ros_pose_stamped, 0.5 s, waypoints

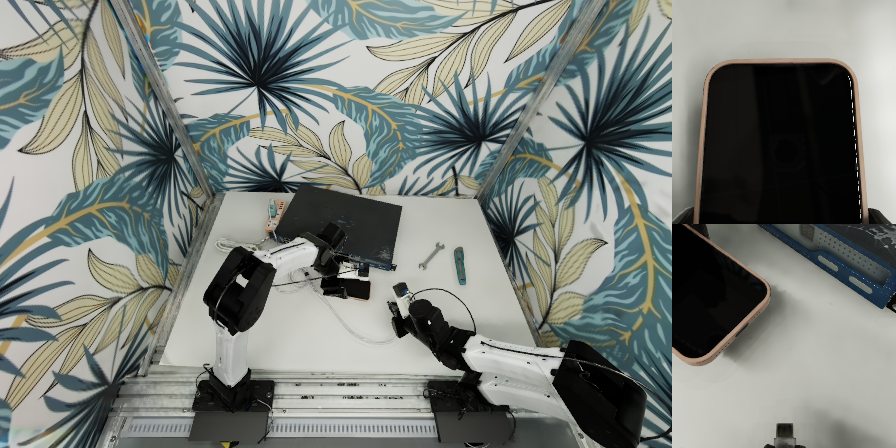R 227 -131 60, 71 38 -60, 49 -87 2, 9. L 297 12 61, -7 -49 -87, -99 16 -1, 74. Camera -110 59 875, 63 -2 -78, 0 -100 2
right_pose: {position: {x: 0.2275, y: -0.1306, z: 0.0596}, orientation: {x: -0.863, y: -0.229, z: -0.437, w: 0.106}}
right_gripper: {position: 0.0093}
left_pose: {position: {x: 0.2967, y: 0.0120, z: 0.0607}, orientation: {x: 0.626, y: -0.736, z: 0.172, w: 0.192}}
left_gripper: {position: 0.0740}

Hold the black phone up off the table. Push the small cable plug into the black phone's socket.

right_pose: {position: {x: 0.2151, y: -0.1092, z: 0.0617}, orientation: {x: -0.831, y: -0.325, z: -0.421, w: 0.166}}
right_gripper: {position: 0.0000}
left_pose: {position: {x: 0.3088, y: 0.0019, z: 0.0643}, orientation: {x: 0.417, y: -0.856, z: 0.128, w: 0.278}}
left_gripper: {position: 0.0330}
